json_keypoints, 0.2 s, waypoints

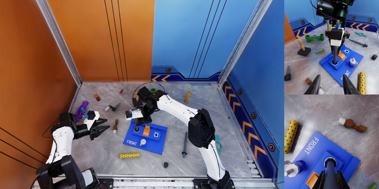R 308 87 112, -15 51 -85, 95 32 3, 18. L 246 243 205, 45 -86 -25, -88 -47 0, 40. Camera -135 49 872, 66 1 -75, 1 -100 -1
{"right": {"points": [325.0, 25.7, 213.5, 289.6, 80.5, 111.0, 325.5, 92.7, 112.2]}, "left": {"points": [191.9, 345.4, 235.2, 219.8, 228.7, 205.5, 272.6, 256.6, 205.4]}}

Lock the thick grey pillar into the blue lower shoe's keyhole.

{"right": {"points": [313.1, 28.2, 214.5, 308.9, 91.4, 112.0, 328.9, 91.2, 113.0]}, "left": {"points": [191.8, 345.3, 235.3, 219.5, 228.4, 205.7, 272.6, 256.5, 205.6]}}
